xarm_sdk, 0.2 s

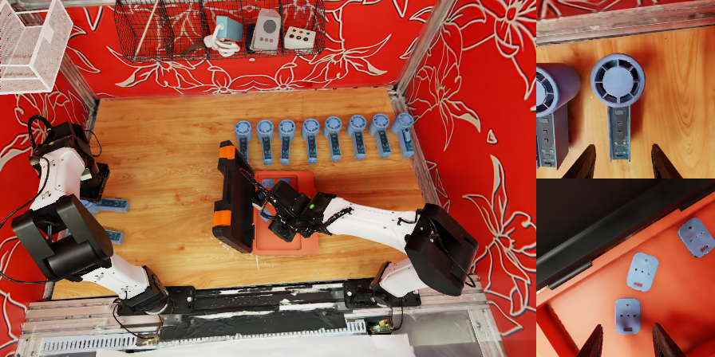R 192 -30 51, 22 34 -92, 84 -54 0, 42. L 281 481 107, 4 28 -96, 100 -9 1, 49. Camera -103 5 888, 47 -1 -88, -3 -100 0
right.set_servo_cartesian([192.0, -30.1, 51.0, 180.0, -23.5, 57.3])
right.set_gripper_position(374)
left.set_servo_cartesian([280.9, 481.3, 106.6, 179.1, -16.6, 85.3])
left.set_gripper_position(438)

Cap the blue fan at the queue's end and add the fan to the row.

right.set_gripper_position(378)
left.set_servo_cartesian([275.4, 483.1, 106.7, 180.0, -17.1, 85.5])
left.set_gripper_position(444)
